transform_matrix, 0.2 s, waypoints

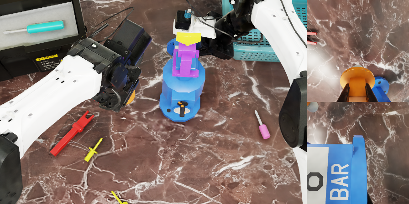R 479 -97 92, 2 54 -84, 100 -6 -2, 9. L 375 79 91, 26 -3 -96, 84 -49 24, 22. Camera 7 -2 857, 41 1 -91, 0 -100 -1
right matrix: 0.057 0.998 0.017 0.479 0.837 -0.057 0.545 -0.097 0.545 -0.017 -0.838 0.092; gripper: 0.009
left matrix: 0.483 0.835 0.264 0.375 0.869 -0.493 -0.030 0.079 0.105 0.244 -0.964 0.091; gripper: 0.022

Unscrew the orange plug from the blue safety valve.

right matrix: 0.061 0.998 0.025 0.479 0.836 -0.064 0.544 -0.097 0.545 -0.012 -0.838 0.093; gripper: 0.000
left matrix: 0.512 0.859 -0.003 0.359 0.859 -0.512 -0.002 0.092 -0.004 -0.001 -1.000 0.053; gripper: 0.000
